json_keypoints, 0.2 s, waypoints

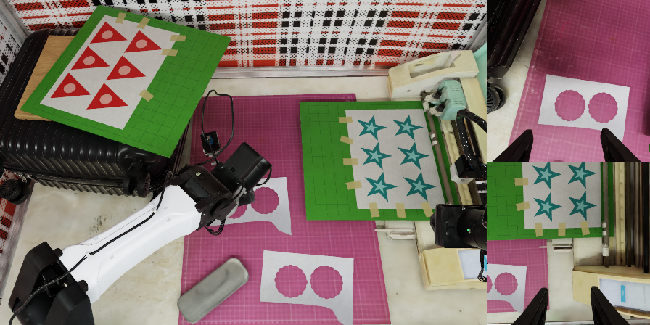R 246 -351 211, 42 -1 -91, -1 -100 0, 45. L 343 63 146, 50 7 -86, 23 -97 6, 65. Camera 9 -13 902, 46 4 -89, 1 -100 -4
{"right": {"points": [195.9, -350.1, 319.7, 246.5, -318.8, 210.6, 245.8, -383.5, 210.9]}, "left": {"points": [283.0, 55.0, 249.4, 353.0, 21.6, 148.4, 333.8, 104.5, 143.6]}}

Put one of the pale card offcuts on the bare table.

{"right": {"points": [179.3, -353.4, 324.0, 208.1, -322.5, 207.4, 208.0, -384.6, 207.5]}, "left": {"points": [334.3, 27.6, 202.0, 355.2, 0.2, 83.1, 344.5, 60.0, 82.9]}}
